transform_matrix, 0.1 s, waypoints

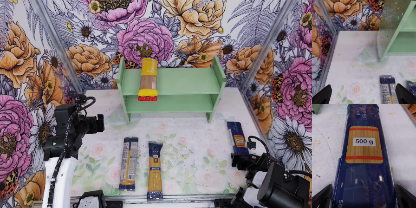R 239 -401 14, 79 -7 -60, -9 -100 0, 94. L 288 325 306, 82 1 -57, 0 -100 -1, 94. Camera -138 57 894, 64 -1 -77, -2 -100 0
right matrix: 0.602 -0.093 0.793 0.239 -0.057 -0.996 -0.073 -0.401 0.797 -0.001 -0.604 0.014; gripper: 0.094
left matrix: 0.573 0.002 0.819 0.288 -0.004 -1.000 0.006 0.325 0.819 -0.007 -0.573 0.306; gripper: 0.094

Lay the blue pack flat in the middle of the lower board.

right matrix: 0.597 -0.096 0.797 0.238 -0.056 -0.995 -0.078 -0.401 0.801 0.002 -0.599 0.014; gripper: 0.054
left matrix: 0.575 -0.001 0.818 0.287 -0.005 -1.000 0.003 0.324 0.818 -0.006 -0.575 0.306
